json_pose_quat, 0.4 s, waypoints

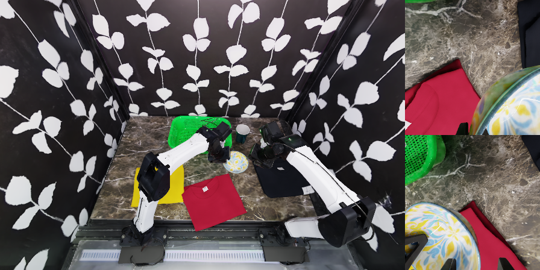R 279 -177 212, 30 26 -92, -40 -84 -37, 37. L 298 -57 161, 3 -41 -91, -13 -90 41, 7. Camera -122 58 880, 63 -1 -77, 0 -100 1
{"right": {"position": [0.279, -0.177, 0.212], "rotation": [0.165, -0.952, 0.228, -0.117], "gripper": 0.037}, "left": {"position": [0.298, -0.057, 0.161], "rotation": [0.211, 0.975, -0.061, 0.031], "gripper": 0.007}}

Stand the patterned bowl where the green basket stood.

{"right": {"position": [0.421, -0.212, 0.187], "rotation": [0.040, -0.969, 0.174, -0.169], "gripper": 0.038}, "left": {"position": [0.339, 0.091, 0.169], "rotation": [0.196, 0.974, 0.096, 0.066], "gripper": 0.000}}
